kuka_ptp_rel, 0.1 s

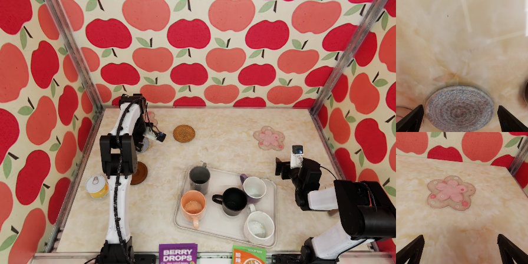R joints -3 92 19 50 -1 -7, 380 -318 72, 92 -3 -40, 2 -99 11, 92. L joints 1 147 136 -80 0 106, 490 311 33, -1 0 -100, -97 26 1, 89. Camera -129 82 879, 63 -2 -78, -1 -100 2

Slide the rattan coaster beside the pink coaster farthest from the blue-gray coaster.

L: PTP_REL {A1 0.00, A2 -0.57, A3 0.05, A4 -0.73, A5 0.03, A6 -0.04}
L: GRIP(89.6)
